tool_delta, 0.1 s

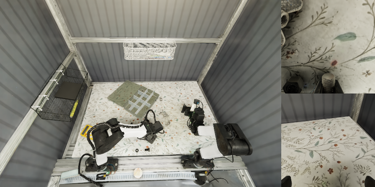R 396 762 499, 18 29 94, 98 1 -19, 94. L 70 865 290, 15 97 19, 77 1 -64, 15. Camera 880, 0 77 63, 100 0 0

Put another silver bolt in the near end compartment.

R500500500 L499499497501499500485
